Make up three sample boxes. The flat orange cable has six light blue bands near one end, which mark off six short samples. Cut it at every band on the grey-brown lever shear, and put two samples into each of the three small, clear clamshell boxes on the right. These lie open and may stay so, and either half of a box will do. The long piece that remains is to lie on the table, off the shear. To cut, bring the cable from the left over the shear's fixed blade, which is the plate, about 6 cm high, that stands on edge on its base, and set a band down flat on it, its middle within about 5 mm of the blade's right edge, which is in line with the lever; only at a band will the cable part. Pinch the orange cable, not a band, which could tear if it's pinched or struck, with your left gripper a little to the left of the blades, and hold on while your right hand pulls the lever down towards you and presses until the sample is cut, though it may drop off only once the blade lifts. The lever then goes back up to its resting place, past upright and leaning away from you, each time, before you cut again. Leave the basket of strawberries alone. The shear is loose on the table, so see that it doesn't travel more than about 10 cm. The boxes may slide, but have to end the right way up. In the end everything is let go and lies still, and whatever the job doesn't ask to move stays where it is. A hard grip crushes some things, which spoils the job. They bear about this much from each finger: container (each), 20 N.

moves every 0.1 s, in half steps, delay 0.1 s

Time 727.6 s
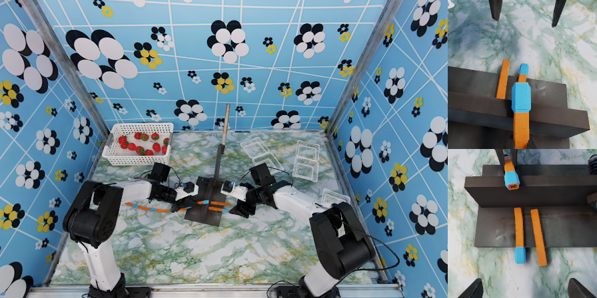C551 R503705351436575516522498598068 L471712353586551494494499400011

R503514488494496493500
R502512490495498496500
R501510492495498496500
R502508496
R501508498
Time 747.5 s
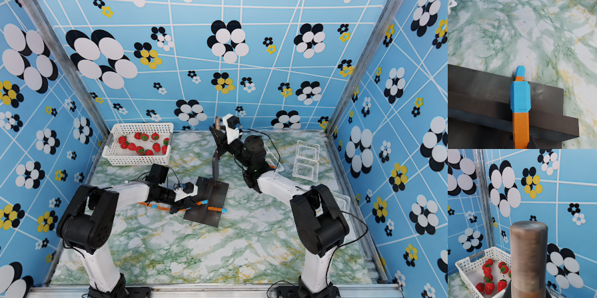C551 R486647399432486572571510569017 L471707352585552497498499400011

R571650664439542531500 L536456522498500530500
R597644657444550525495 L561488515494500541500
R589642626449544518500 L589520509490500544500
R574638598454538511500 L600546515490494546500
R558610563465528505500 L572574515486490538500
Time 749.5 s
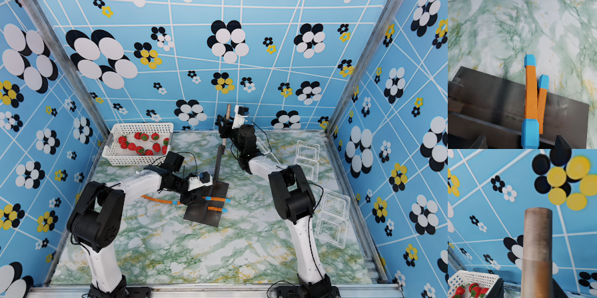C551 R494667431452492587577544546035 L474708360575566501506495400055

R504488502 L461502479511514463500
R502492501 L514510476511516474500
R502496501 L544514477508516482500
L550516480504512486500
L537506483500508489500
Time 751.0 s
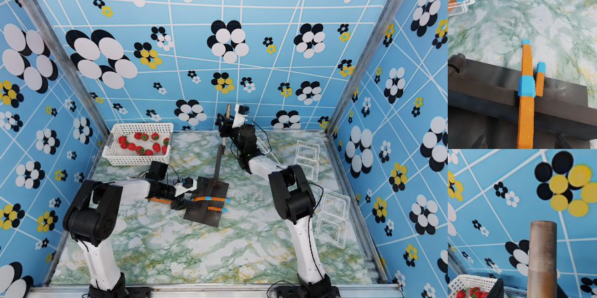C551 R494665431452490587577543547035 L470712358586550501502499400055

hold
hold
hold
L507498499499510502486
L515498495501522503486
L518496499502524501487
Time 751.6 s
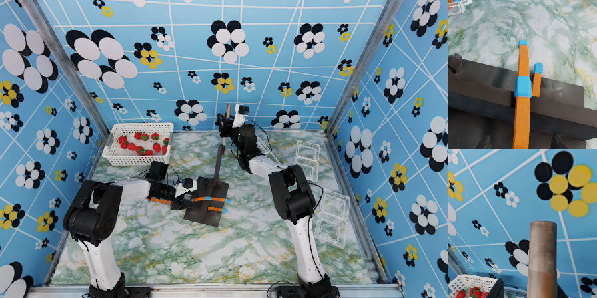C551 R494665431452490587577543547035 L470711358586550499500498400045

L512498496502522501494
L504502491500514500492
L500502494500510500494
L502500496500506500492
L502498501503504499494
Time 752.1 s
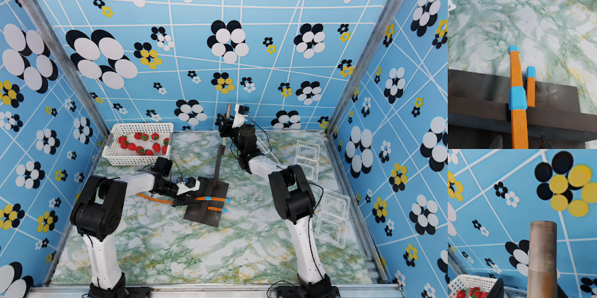C551 R494665431452490587577543547035 L472711357586551490490498401030

L503498503503502499492
L502498505503502499494
L502498505503502499492
L501500503500500500495
L500500500500500500490
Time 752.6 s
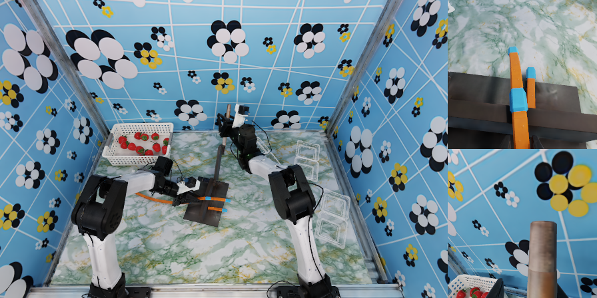C551 R494665431452490587577543547035 L473711357586550490488500401017

L498502499500500500492
L498502499
hold
hold
hold
R500500500498500499474 L498500499
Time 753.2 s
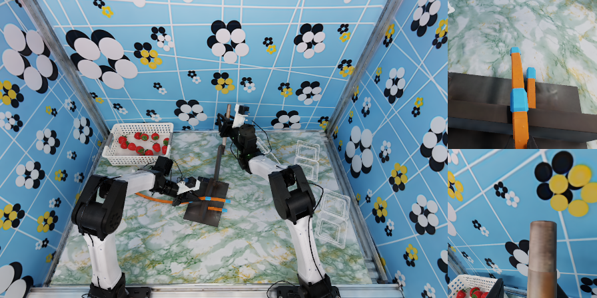C551 R494665431452490587577543547035 L473711357586550490488500401011

R500500500498500499474 L496500500
R482436480520494500485 L491500501
R465372459542488502494 L486502503
R446328428559478499494 L488502502
R425286393576468495494 L490502502
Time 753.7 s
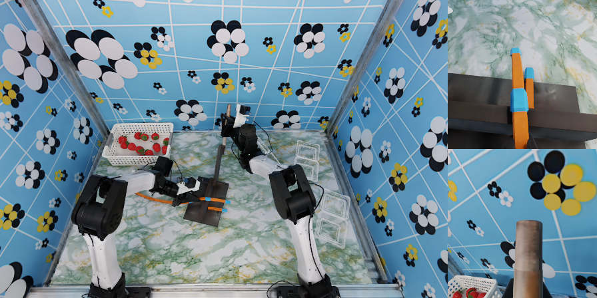C551 R496666432454492588578544545016 L473711357586550489487500401011

R423286377578466489490 L491502505
R422286364581462482490 L491502505
R419290341582460469490 L493502506
R417304329581456462490 L493502506
R415338313575454449490 L493502506
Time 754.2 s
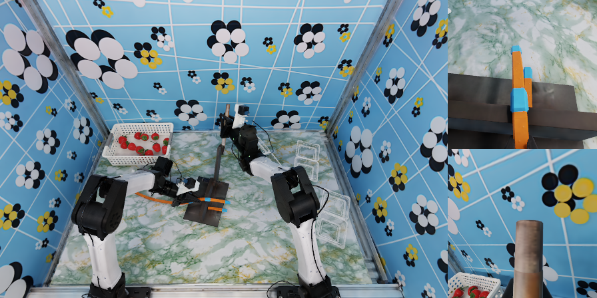C551 R494660426452489587580535549016 L472711357586550488486500401011

R416378307567452437490 L495500507
R415426298559452425490 L496500505
R418476297551454415490
R421504294559450414490
R427528296567448413490
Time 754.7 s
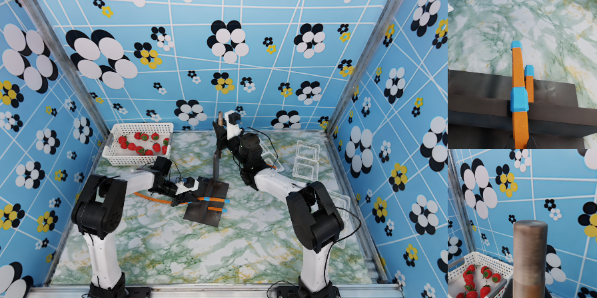C551 R487645396439487578579502561016 L471711357586550489487499401011

R429558301570448410490
R435586308570452404490
R439608314575456399490
R444626321577460398490
R452644335583464398504
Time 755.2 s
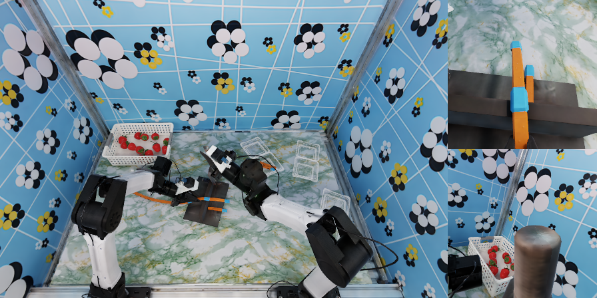C551 R478646366421486560560462570015 L471711357586550489487499401011

R458656346588466402500
R465668366587470404490
R473674383584476407490
R485668411577484413490
R497658438572494421504
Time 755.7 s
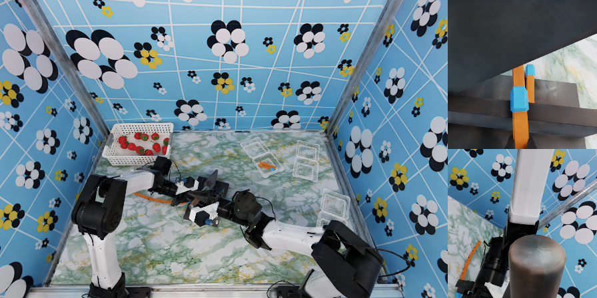C551 R467664335406501535520420556015 L471711357586550489487499401011

R515698433545484417500
R530746417521476407500
R546732426501480414500
R561720432486482418500
R563714437485484420500
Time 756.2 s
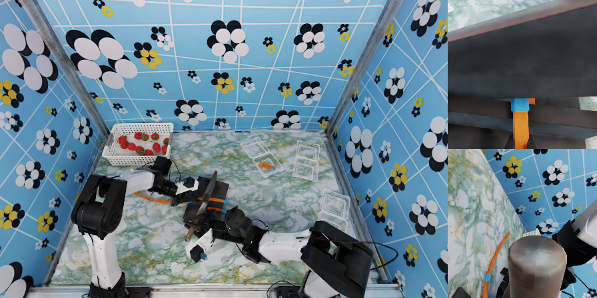C551 R463680323405517526494407537015 L471711357586550489487499401011

R563710437487484423500
R563708437487484423500
R563708437487484423500
R563708437487484423500
R563708437487484423500
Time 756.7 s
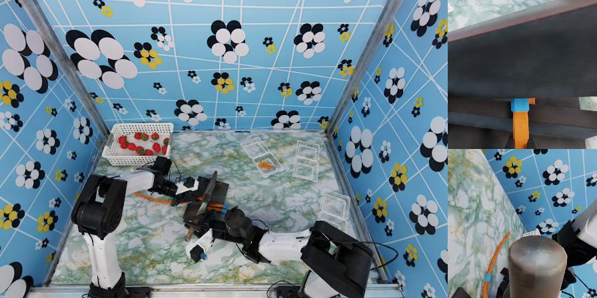C551 R463680323405517526494407537015 L471711357586550489487499401011

R563708437487484423500
R563708437487484423500
R550602462486488462500
R537498485487494501500
R524402510485498537500
R507304529486504574500
R517272574460514592500
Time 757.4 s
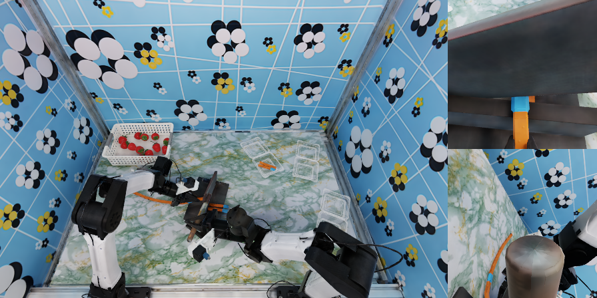C551 R465679322404517524494408539015 L472711357586550488487499401011

R531246608435522603500
R549254644422532604500
R564282663418540598500 L503498497
R573334678416544588500 L506498496
R575380689412548581500 L504498495
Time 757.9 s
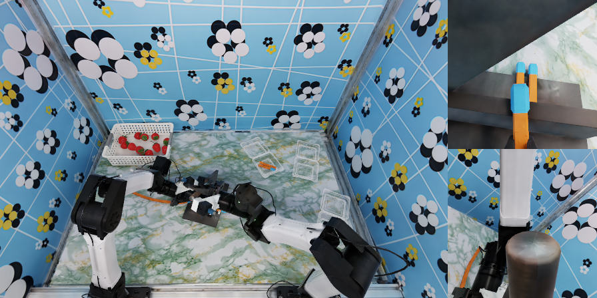C551 R469656344407494537531433567015 L471711358585551490488500401011

R575440700405552571500 L503498497
R574494706400556563500
R568548701395554554500
R562594695392552546500
R555612685403542546500
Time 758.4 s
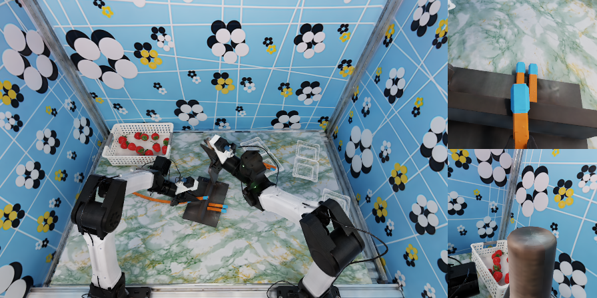C551 R481644384426486566567487573014 L471711358585551490488500401011

R548624676415532547500
R554636667430534544514
R561642662439536537506
R571658647441540527500
R596652644445548523500
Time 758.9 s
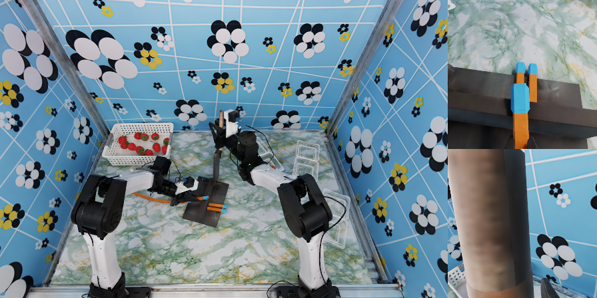C551 R486656412439490579575524561023 L471711358585551490488500401011

R583656613447544519500
R570654587452538512500
R551626556461526505500
R539602536470518500500
R533572520479512498500
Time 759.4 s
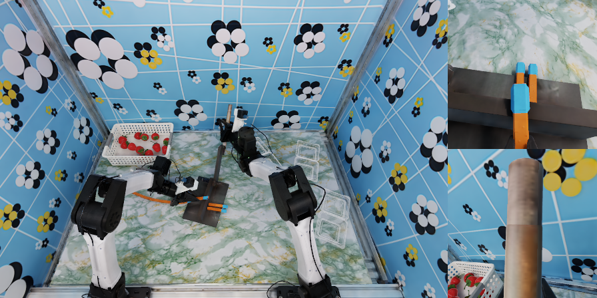C551 R495673429453501588580544542021 L471711358585551490488500401011

R531554515486512496500
R516484487509504504540
R504412460531498513540
R511418442530496512529
R524416432528498512509
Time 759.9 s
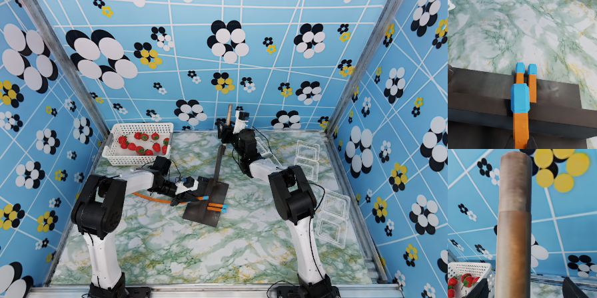C551 R496674428454498589580544542062 L471711358586551489488500401011

R539430423518500508505
R548456420511500505500
R525504398502476479500
R497542377500450454500
R491562366496438442500
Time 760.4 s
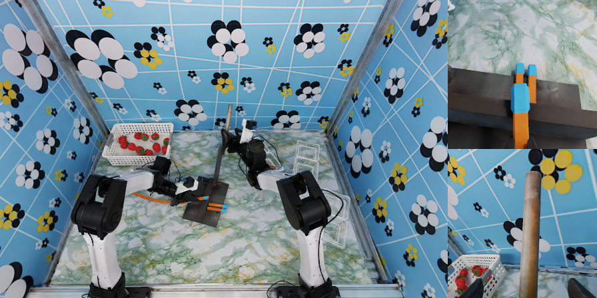C551 R502673411447500585578538549068 L471711358586551489488499401011

R490570362492434436500
R495578357489436437500
R500584355487436436500
R503590352485438437500
R508596350483438437500
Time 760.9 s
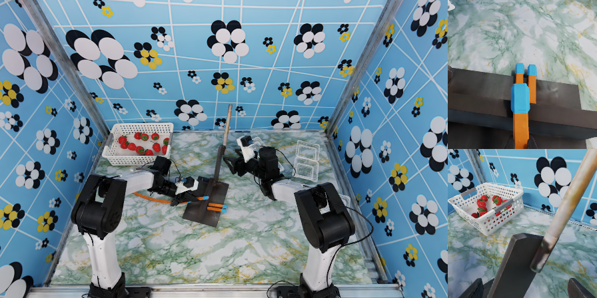C551 R502685388426530561566514574068 L471711358586551489488499401011

R511596349482440438500
R516596346480440438500
R516592346480440438500
R515586348480440440500
R507570362483444447500
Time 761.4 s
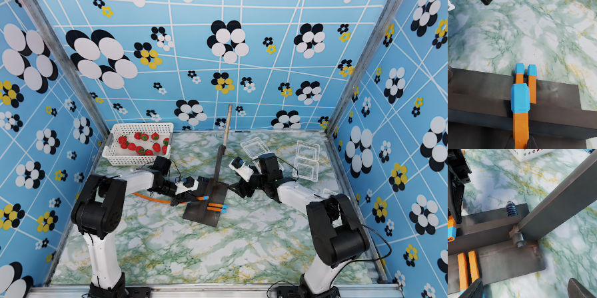C551 R504699369428559535545502589068 L471711358586551489488499401011

R505552383489452454500
R503526419495466470500
R499510445499478482500
R500498468499488491500
R501492481500492496500
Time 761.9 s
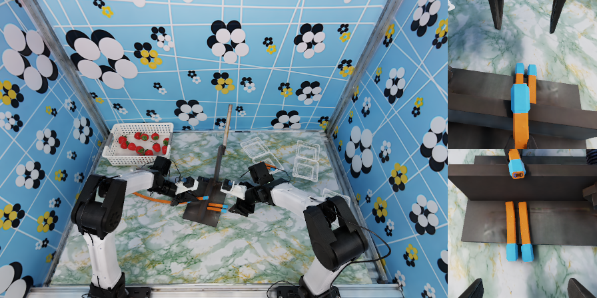C551 R502708353437576514523500597068 L471711358586551489488499401011

R500488485
R499488487
R500490485
R501492483
R499492487
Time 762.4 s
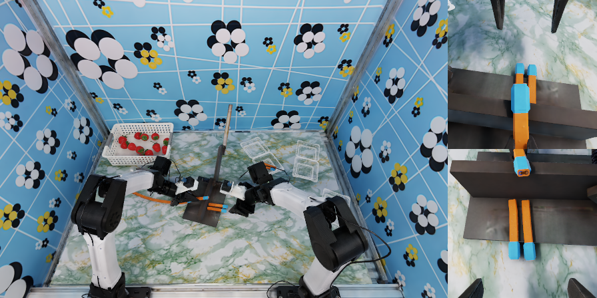C551 R503708352438577513521500598068 L471711358586551489488499401011

R500494489
R501500492
R500502494
R500502496
R500502496
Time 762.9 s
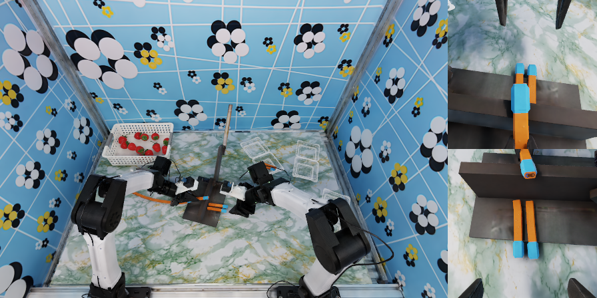C551 R503707351438578513520499598068 L471711358586551489488499401011

hold
hold
hold
hold
hold
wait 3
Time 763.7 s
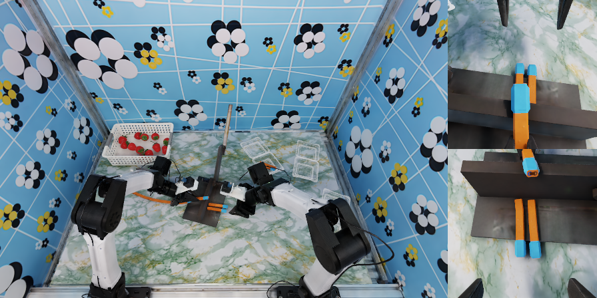C551 R503707351438577512520500598068 L471711358586551489488499401011

hold
R467520517506500502495
R437538532508498506495
R414564534506496502491
R413582537502496501493
R435570536503500499500
R458558532503502497500
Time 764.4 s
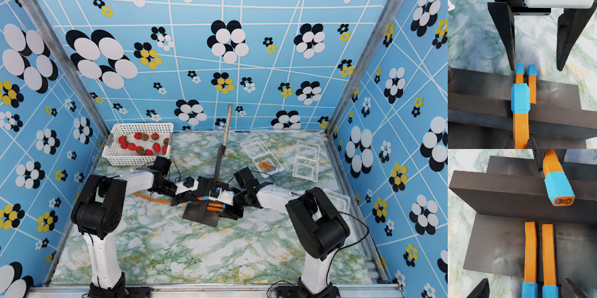C551 R489719351436577506512502599058 L471711358586551489488499401011

R481536529505506498500
R491520527505506498500
R499520519502506496495
R500520515500506496495
R500520515500506494490
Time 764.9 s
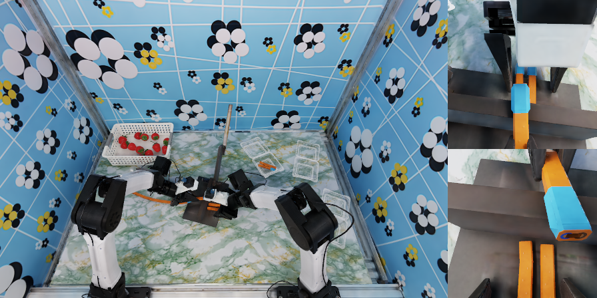C551 R486720352435576508512500599055 L471711358586551489488499401011

R500520515500506494492
R502518512500504496492
R505518504498502495495
R508518501499502493490
R509518499499502493490
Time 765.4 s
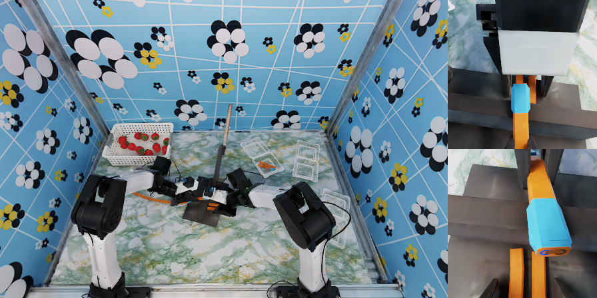C551 R485721355434575509513499599039 L471711358586551489488499401011

R512518496499502493490
R512516496499502493490
R512518496499502493490
R514518497499502493490
R514516497499502493490
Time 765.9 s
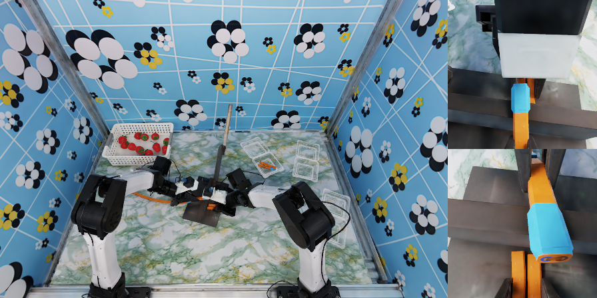C551 R484721354434575509513499599023 L471711358586551489488499401011

R514518497499502493490
R513516499499502493495
R513518499499502493495
R513516499499502493495
R513518499499502493505
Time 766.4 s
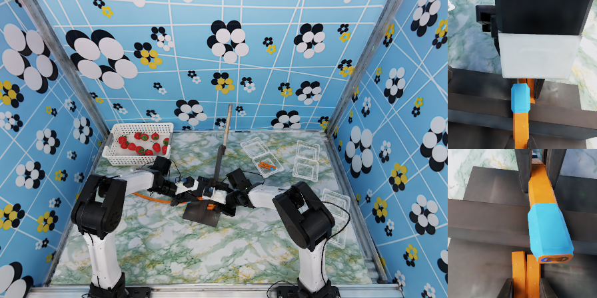C551 R484721354434575509513499599022 L471711358586551489488499401011

R532484485493500491500
R550452473488500486500
R567422485491504490500
R574394505497508497500
R596396546507522505500
R615412572511536509500
R639438577510544508500
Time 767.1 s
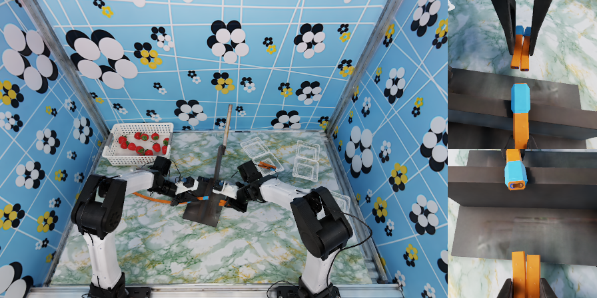C551 R499712357441580512523502597022 L471711358586551489488499401011

R651454576506548507500
R653462570504548506500
R650462571504548506500
R649458575506550507500
R648454581508550506500
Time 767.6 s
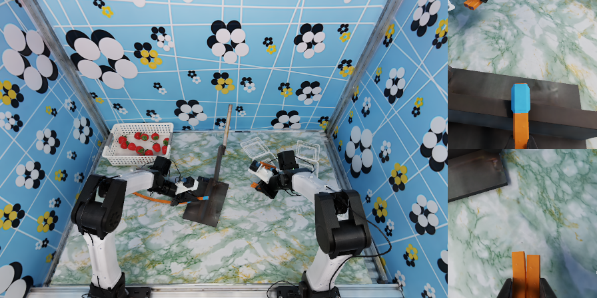C551 R533709373450580533557501582022 L471711358586551489488499401011

R650458588508552506500
R652466587504552506500
R650470586507550505500
R648468587509546504500
R627490575509530504500
